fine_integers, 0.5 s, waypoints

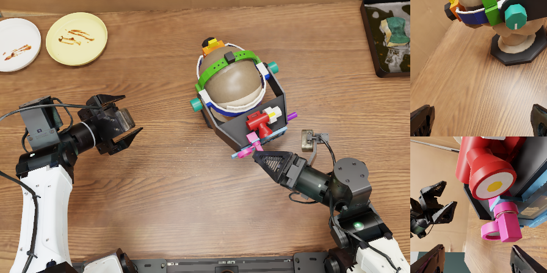R 229 -74 177, 54 81 -22, 7 -30 -95, 51. L 335 212 195, 59 -66 -46, -80 -42 -43, 76. Camera 36 34 888, 33 1 -94, -3 -100 -3
22870,-7395,17668,-17995,3224,-5834,5139,33469,21193,19480,19881,-15856,15198,7589

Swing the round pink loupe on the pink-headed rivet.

22686,-7771,15850,-18111,4252,-5261,5206,31238,24201,21829,22413,-11668,13222,7618
